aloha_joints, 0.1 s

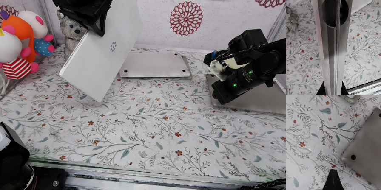R joints 21 75 39 -23 2 -15, 292 -198 79, 51 15 -85, 54 -82 18, 0. L joints -38 79 92 -79 -11 -11, 249 153 283, 45 -10 -88, -39 -92 -10, 15. Camera -149 22 431, 76 3 -65, 7 -100 4
[-0.657, 1.379, 1.610, -1.376, -0.185, -0.193, 0.16, 0.373, 1.302, 0.679, -0.399, 0.036, -0.262, 0.00]

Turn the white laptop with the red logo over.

[-0.662, 1.396, 1.538, -1.499, -0.473, -0.128, 0.00, 0.404, 1.320, 0.667, -0.342, 0.060, -0.284, 0.00]
